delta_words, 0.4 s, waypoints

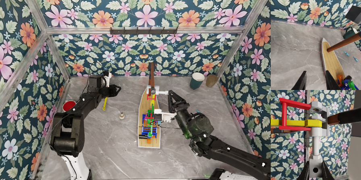R 156 556 424, -37 -23 90, -3 -96 -26, 21. L -110 736 604, 57 50 65, 80 -51 -31, 35. Camera 900, 0 78 63, 100 0 0

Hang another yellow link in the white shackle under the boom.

R right 0 close 11 L left 44 down 66 away 1 tipnear 19 ccw 6 tipleft 16 open 1
